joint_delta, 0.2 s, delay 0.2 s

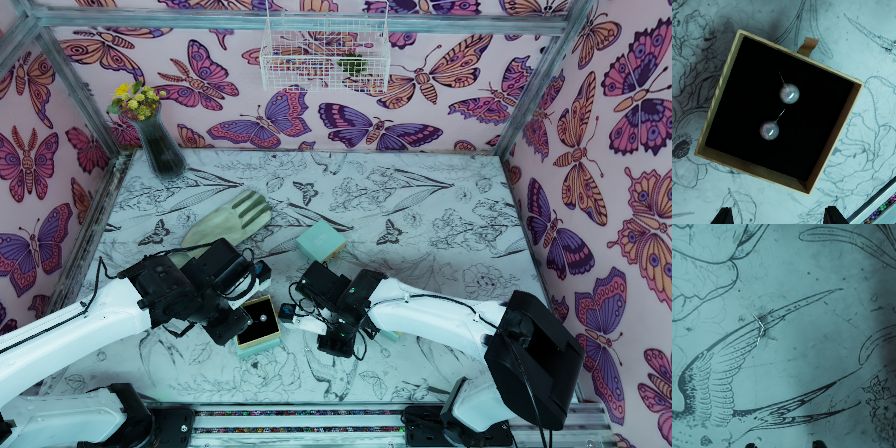R joints 55 88 53 -45 -4 -22, 156 -60 69, 4 20 -98, 98 -21 0, 26. L joints -46 72 55 -59 -1 1, 172 125 131, 16 -17 -97, -73 -68 -1, 44. Camera -93 -48 851, 56 -3 -83, -1 -100 3

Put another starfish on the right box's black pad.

R517519488545487473501 L500500500500500500501
